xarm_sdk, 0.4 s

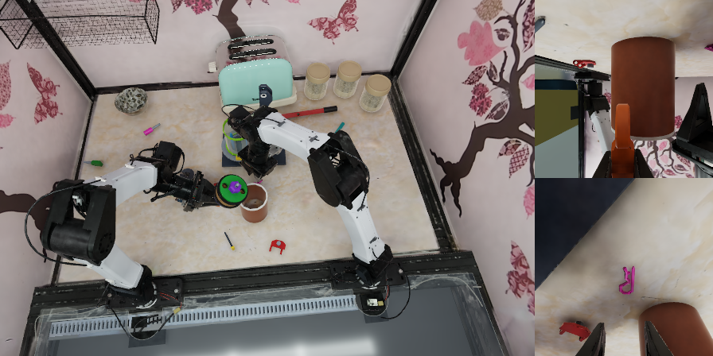R 316 -18 62, -10 13 -99, -72 -69 -2, 33. L 219 81 112, -22 -88 -42, 97 -24 0, 14. Camera -133 -28 915, 45 -3 -89, -8 -100 -1
right.set_servo_cartesian([316.1, -18.3, 62.3, -178.9, 9.5, -45.9])
right.set_gripper_position(294)
left.set_servo_cartesian([219.2, 81.4, 111.5, -179.8, 65.3, 76.1])
left.set_gripper_position(125)

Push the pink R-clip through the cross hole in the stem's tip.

right.set_servo_cartesian([313.9, -19.4, 62.4, -179.8, 9.5, -46.0])
right.set_gripper_position(287)
left.set_servo_cartesian([219.1, 81.4, 111.5, -179.7, 65.3, 76.1])
left.set_gripper_position(0)
